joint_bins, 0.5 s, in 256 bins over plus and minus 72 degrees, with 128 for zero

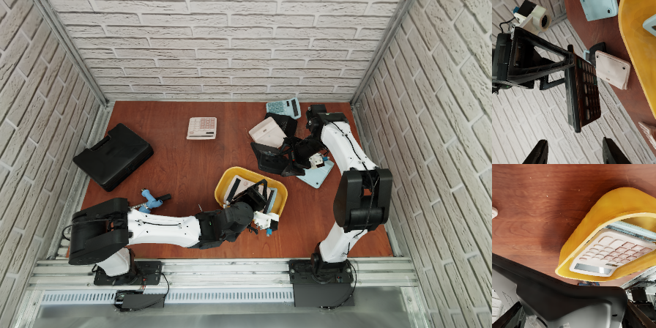R joints 4 99 82 -70 -33 92, 320 -191 156, 0 55 -84, -100 -3 -2, 80. L joints -76 98 50 29 -44 104, 221 -105 188, 84 -49 -23, 5 50 -86, 44. Camera -122 -48 911, 50 -2 -86, -1 -100 2

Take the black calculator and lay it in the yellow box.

128 128 127 128 127 127 165 128 128 128 128 128 128 120
